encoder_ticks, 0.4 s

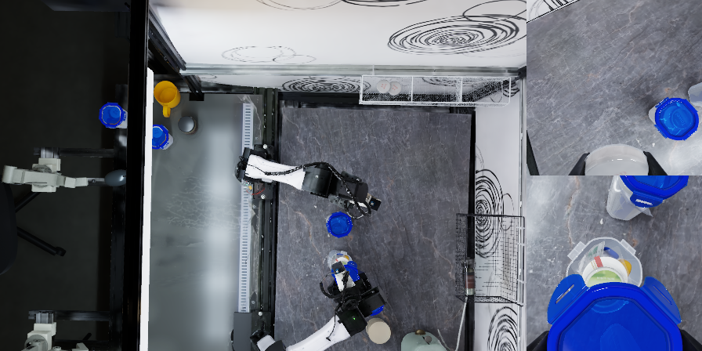R joints 34 103 100 -73 -20 -82, 286 -45 206, 0 41 -91, 88 43 19, 85. L joints -13 78 105 -82 0 11, 290 235 350, 55 -15 -83, -38 -92 -9, 40. Camera 23 256 2016, -1 2 -100, 100 2 -1
2433,3215,3183,1213,1825,1115,85,1902,2937,3240,1118,2053,2171,40

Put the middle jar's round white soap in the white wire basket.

2446,3215,3163,1246,1831,1113,80,2030,2921,3291,1101,2066,2165,33
